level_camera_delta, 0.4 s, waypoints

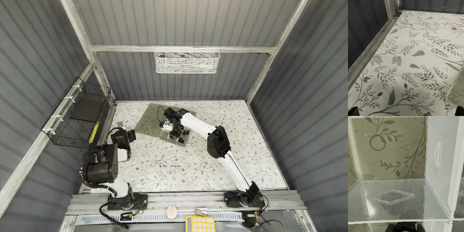R 12 836 515, -9 99 10, 36 -6 93, 21. L -332 797 512, -35 42 84, 93 9 34, 94. Camera 877, 0 77 64, 100 0 0

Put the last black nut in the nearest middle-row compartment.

R497494497500499502479 L500500500
